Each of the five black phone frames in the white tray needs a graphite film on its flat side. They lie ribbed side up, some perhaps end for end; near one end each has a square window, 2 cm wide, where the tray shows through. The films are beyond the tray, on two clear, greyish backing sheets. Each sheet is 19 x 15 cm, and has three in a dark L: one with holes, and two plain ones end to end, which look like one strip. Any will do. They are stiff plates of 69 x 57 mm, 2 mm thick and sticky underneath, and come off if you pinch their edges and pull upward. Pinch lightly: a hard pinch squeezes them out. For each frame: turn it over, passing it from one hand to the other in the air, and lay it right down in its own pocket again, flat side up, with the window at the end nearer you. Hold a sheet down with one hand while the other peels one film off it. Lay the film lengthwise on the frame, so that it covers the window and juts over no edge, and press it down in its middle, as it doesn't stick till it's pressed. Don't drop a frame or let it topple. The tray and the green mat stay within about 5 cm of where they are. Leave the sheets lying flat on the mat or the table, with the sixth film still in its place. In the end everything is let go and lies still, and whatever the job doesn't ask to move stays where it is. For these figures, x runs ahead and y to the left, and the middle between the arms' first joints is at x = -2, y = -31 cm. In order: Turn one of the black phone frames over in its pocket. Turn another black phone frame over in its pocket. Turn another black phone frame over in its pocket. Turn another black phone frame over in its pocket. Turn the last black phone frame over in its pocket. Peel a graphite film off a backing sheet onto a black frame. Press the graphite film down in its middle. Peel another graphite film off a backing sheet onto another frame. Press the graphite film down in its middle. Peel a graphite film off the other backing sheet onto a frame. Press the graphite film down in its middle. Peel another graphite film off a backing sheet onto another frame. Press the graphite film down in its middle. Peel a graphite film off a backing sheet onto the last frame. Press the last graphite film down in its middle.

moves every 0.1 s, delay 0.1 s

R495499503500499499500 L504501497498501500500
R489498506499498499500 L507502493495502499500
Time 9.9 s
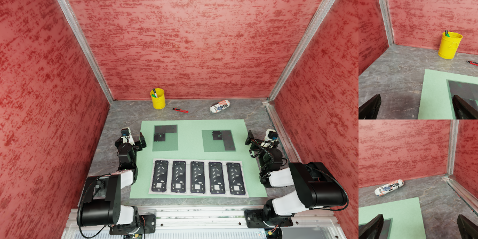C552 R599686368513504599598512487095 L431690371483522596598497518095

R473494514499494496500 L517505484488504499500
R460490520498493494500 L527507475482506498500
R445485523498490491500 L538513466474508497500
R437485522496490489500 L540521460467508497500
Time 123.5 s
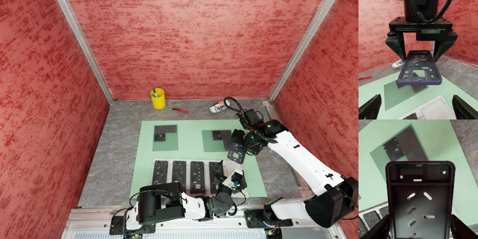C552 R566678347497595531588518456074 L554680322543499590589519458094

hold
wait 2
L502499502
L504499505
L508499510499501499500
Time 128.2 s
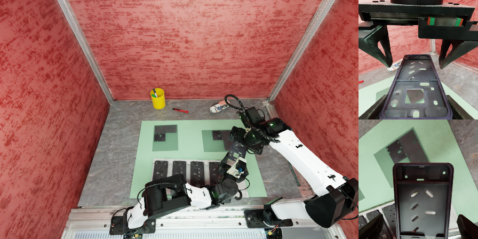C552 R566673347496594533588519456095 L561680333544500590588516456074

R508480490504499512500 L496498501489500476500
R508493485508497523500 L494497501484500466500
R504498485514496532500 L492497501481501459500
R500500489519494540500 L490496500479501454500
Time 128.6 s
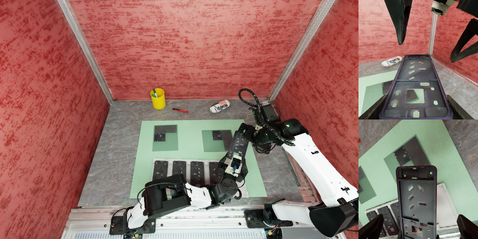C552 R574668344484590540581535454095 L561680333544499590589486456074

R493496496524492545500 L489495500478501452500
R488492500528490547500 L490491499477501450500
R486488501530488547500 L490488499477501449500
R485483501530487543500 L489486499477501448500
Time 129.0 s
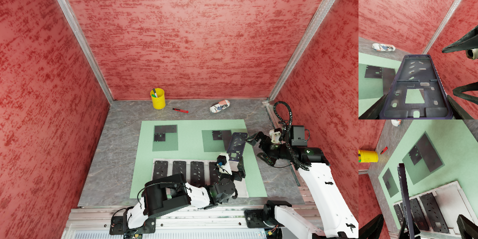C552 R578672340453567557556573460095 L560682333543500590572441465074

R486478500530487538500 L488484500478501448500
R483477501525488528500 L488483500478501448500
R482478501520489520500 L489483500478501448500
R479481504515491512500 L489484499478501448500
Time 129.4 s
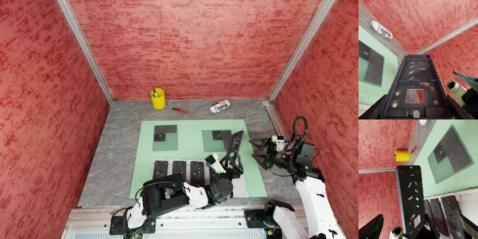C552 R578672340436540565533591476095 L558681334542499591541411480074

R477488505511493507500 L489484499478501448500
R476493505507494504500 L489486499480501454500
R480496507506497503500 L489486499482501459500
R488498508505500502500 L490487499487500470500
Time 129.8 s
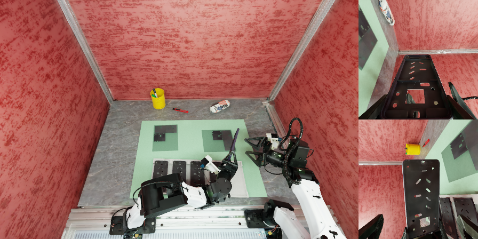C552 R571669341429531563528595485095 L557678334542498591497400499074

R493501507504501501500 L492488499491500479500
R497500505503501501500 L493490499495500487500
R499499503503501500500 L494491499497500493500
L493491499499500496500
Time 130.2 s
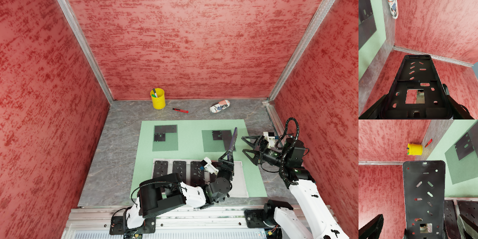C552 R569669343429529564527595486095 L556677334542498591477403509074

L494491499
R498500499503499501500 L494491499
R498500499 L495491499
R498500499 L497495499
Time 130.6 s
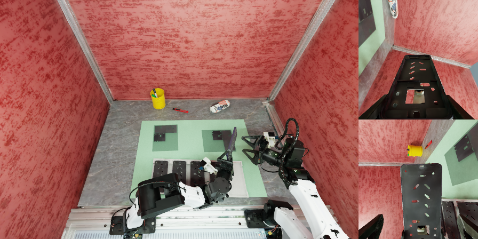C552 R569670344430529565527595486095 L555676334542497591474404509074

R498497499
R498498499 L500503500
R499499499 L500503500
R499501498 L501503500
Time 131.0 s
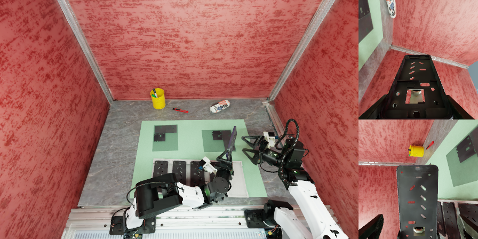C552 R569669344430527566527596489095 L554674334542497591473404509074

R499501498 L500503500
R499501499 L501502500
L500502500
L501502500
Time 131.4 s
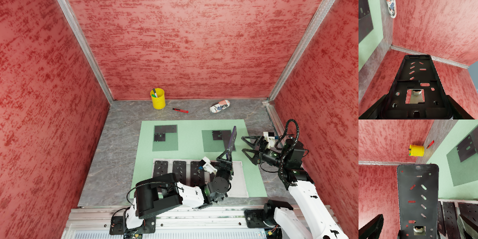C552 R569669343429527565527596489095 L554674334542497591473404509074

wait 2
R497501501499499499500
R493502502
R488503504499498499500
R486502507500499498500
R493501509
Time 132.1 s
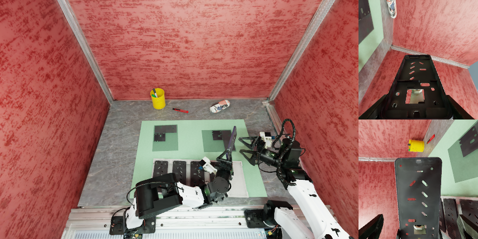C552 R564671343425528560527596488095 L554674334542497591474404509074

R495501511502503498500
R496500512502504499500
R497500510502504499500
R497502509501504499500
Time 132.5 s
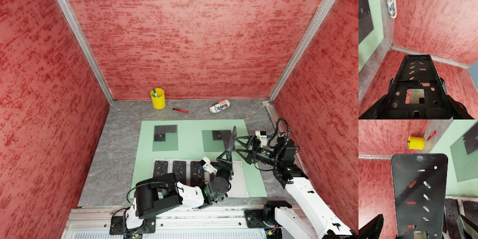C552 R561671344425529560528595489095 L554674334542497591474404509074

R498502510501504499500
R497503510501504499500
R498503509501504499500
R498502509502504499500
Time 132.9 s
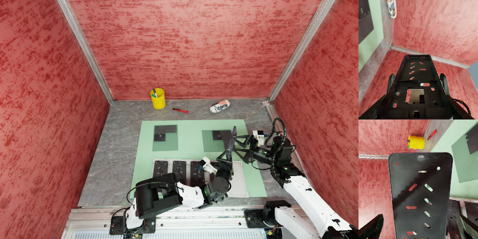C552 R559672345425529559528595489095 L554674334542497591474404509074

R498502509502504499500
R500502508501504499500
R502501507501504499500
R504500506501504499500
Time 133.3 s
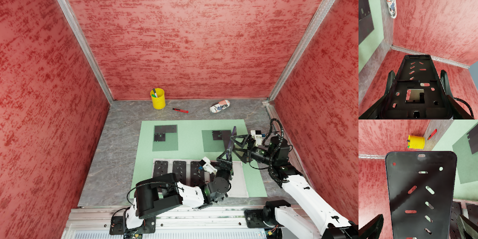C552 R557672346425528560527596489095 L554675334542497591474404509074

R504500506501504499500
R503500505501503498500
R503501505501503498500
R502500504
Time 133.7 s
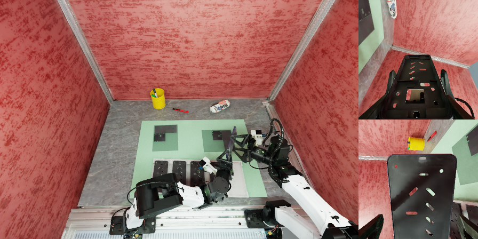C552 R558672347426529561528595489095 L554675334542497591474404509074

R502500503
R501499502
hold
R500498501
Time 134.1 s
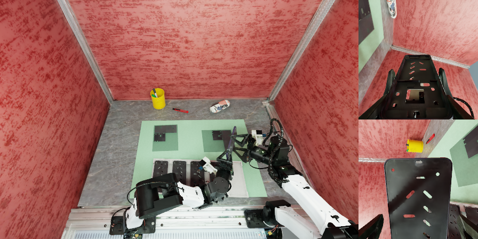C552 R558673347428529562528595488095 L555675334542497591474404509074

R500498500
R500498500
R500498500
R500498500
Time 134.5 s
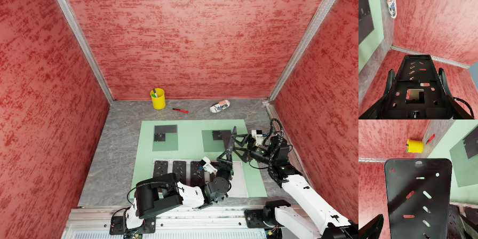C552 R558673347428529563529595489095 L555675334542497591474404509074

R500498500
R500498500
R500498500
R500498500
R499498500
R499498500
R499498500
R500498500
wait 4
R500499500500500501494
R499500499500500501494
R499500499500500501488
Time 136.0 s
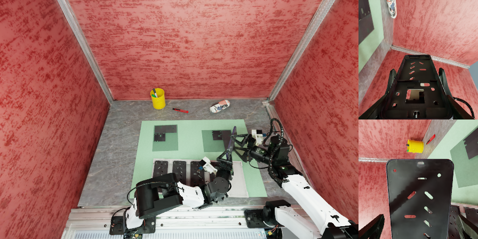C552 R558672347428529563529595489091 L555675334542497591474404509074

R499500499500500501488
R500500499499500501488
R500501499499500500488
R500501499499500500488
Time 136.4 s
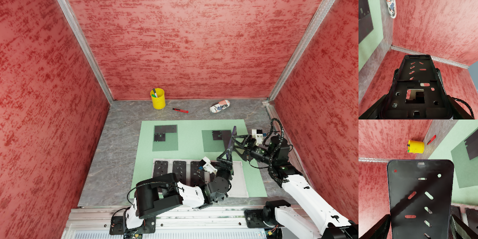C552 R558672348428529563529595490074 L555674334541497591473404509074

R500501499499500500490
R500501499499500500494
R500501499499500500494
R500501499499500500494
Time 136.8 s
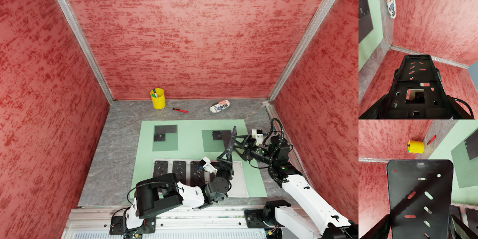C552 R558672348428529563529595490074 L555674334541497591473404509074

R500501499499500500504
hold
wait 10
L499501500500500501521
L499501500500500501521
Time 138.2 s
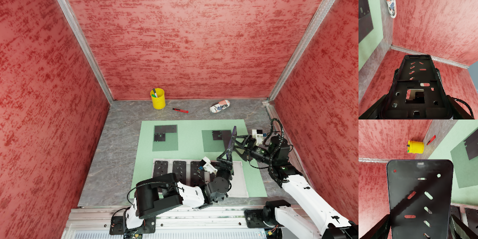C552 R558672347428529563529595489074 L555674334542497591474404509078

L499500500500500500514
R500497502 L499498500
R501497503503500500500 L499498500
R501497503503500500500 L499498500
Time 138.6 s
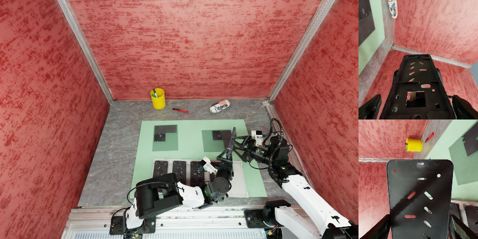C552 R558673347427530561528595487074 L555675333542498591475404509094

R501497503503500500500 L497498497
R500497503 L495498494
R500499502 L491498484
L488494476
R502503499500500496500 L485492472502499501500
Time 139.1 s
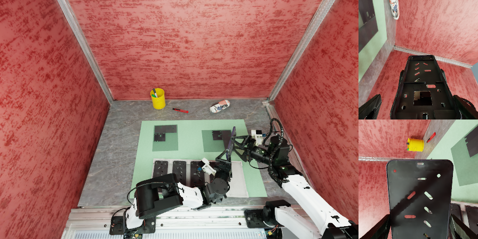C552 R558673347427529561528595489074 L553677332542499591476403510094

R503506497500500492500 L484491473503499505500
R505515490497498482500 L486489496507500517500
R508524483495497473500 L489486518511500526500
R511536474492494462500 L488485545515502539500
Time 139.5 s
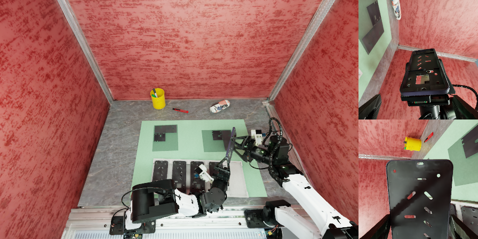C552 R558673346428534560536593490074 L550679325544500590487401507095

R515549466489493454500 L488489562517505550500
R519558461486493449500 L486493566516509556500
R523561459485493446500 L487493563515514558500
R528560459485494445500 L481496555513518558500
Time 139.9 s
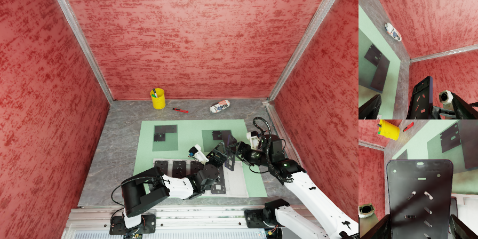C552 R557682339442562552569572492074 L542679347542509591534406494095

R532557461486495444500 L476498551512521558500
R534550466489497450500 L467499544511524555500
R535542473492498455500 L463497539510526553500
R533534483495501467500 L462495529508526546500
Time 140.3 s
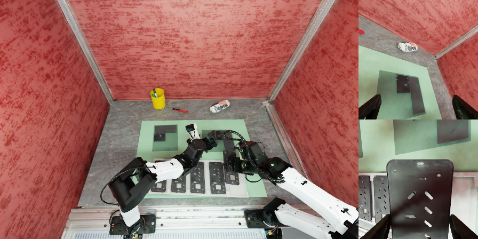C552 R558699327475589537596528497074 L527683369545529585580445477095

R529531488497503476500 L463492521507527540500
R525530492498504484500 L474490510506523529500
R520533491497503488500 L483488503505519520500
R516528494498503492500 L496485498505514511500
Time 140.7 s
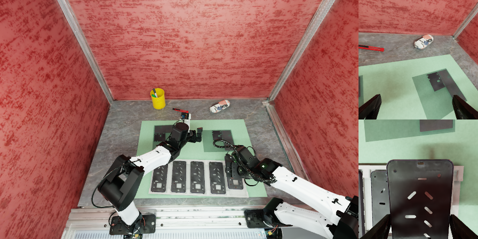C552 R562706325488593536599514497074 L514685376547543577588473461095

R513521496499503494500 L503481497505509505500
R511513496499503495500 L505477499505505500500
R511509496499503495500 L503474502506503498500
R512509494498503494500 L503472503506501497500
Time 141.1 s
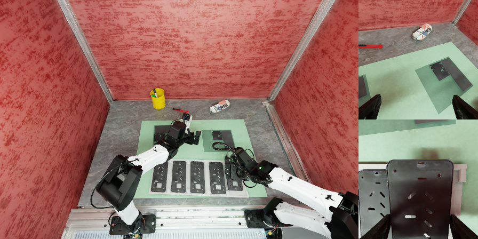C552 R562710325489592536599513497074 L514688374550548572586481453095

R513509493498502494500 L503471504506500496500
R514509492497502493500 L502474504506500496500
R514510491497502493500 L501483503504500498500
R512508492497502494500 L500494502
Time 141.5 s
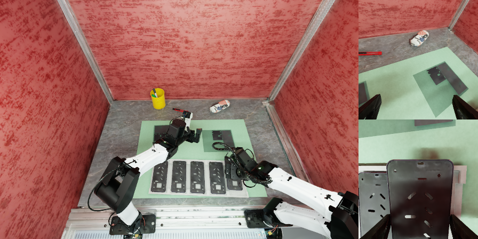C552 R563711326491592537599512496074 L514681375552543573585481451095

R510506493497502495500
R507504495497501497500
R504502497 L500502501
R501501498 L500502501
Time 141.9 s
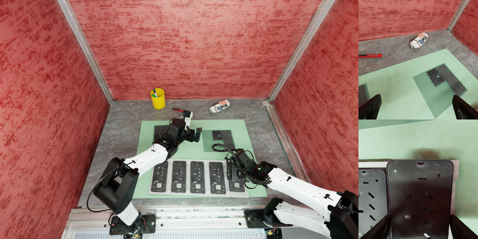C552 R565712324495593535600507494074 L514680375552543574585481451095

L500502501
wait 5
L500502500
L499502500
L499502500
L499502500
L500502500
L500502500
L500502500
L500502500
L500502500
L500502500
R500500500
R500501500500500499500
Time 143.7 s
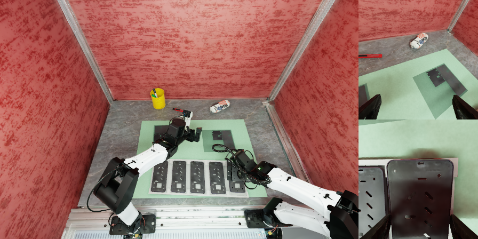C552 R565713324495594534600507494074 L514680375552543574585481451095

R501504499498500498500
R501507498497500497500
R502508498497500496500
R502507498497500497500
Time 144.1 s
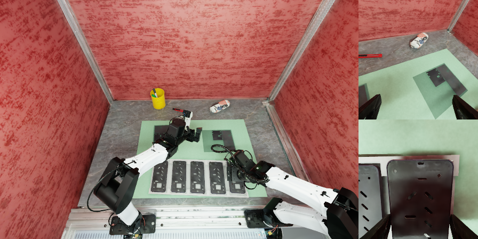C552 R566714323497595532600505494074 L514680375552543574585481451095

R501505499497500497500
R502505499497500497500
R502505499497500497500
R501503500
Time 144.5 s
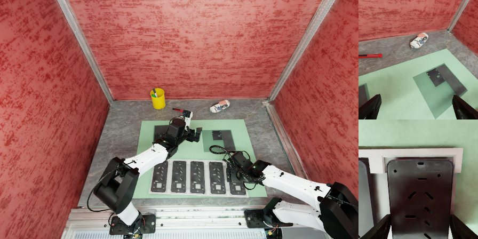C552 R566717322501596528600501494074 L514680375552543574585481451095

R501503499498500498500
R501503499
R501503499
R501503498
